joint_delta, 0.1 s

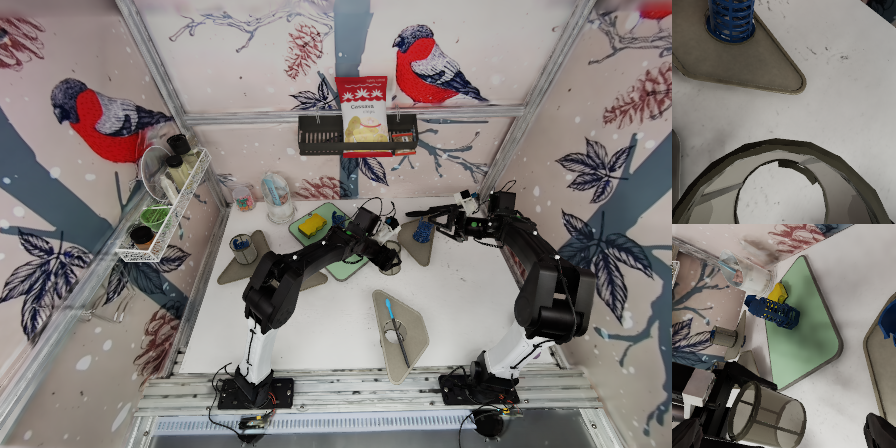R joints -11 98 77 -32 -62 10, 419 -242 215, 44 81 -39, 25 -53 -81, 88. L joints -40 116 92 -25 25 4, 361 -96 134, 17 -70 -69, -83 -49 28, 77. Camera -131 70 880, 65 1 -76, -1 -100 -2

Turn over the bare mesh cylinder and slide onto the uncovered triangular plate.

R524486598281539795501 L474432440646362108493
